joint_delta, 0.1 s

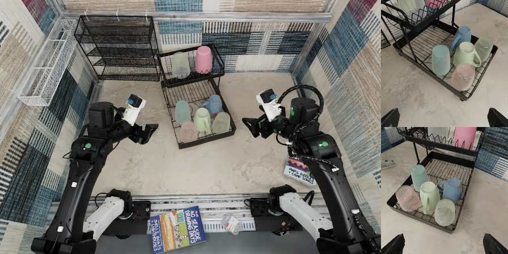R joints 12 47 60 -43 -21 -14, 254 -193 307, 72 51 -48, 59 -81 2, 81. L joints -9 49 60 -45 24 16, 254 191 289, 66 -53 -53, -62 -78 0, 92. Camera -156 28 920, 51 0 -86, -2 -100 -2

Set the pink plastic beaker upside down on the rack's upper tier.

R499518497478491486501 L500500500500500500501
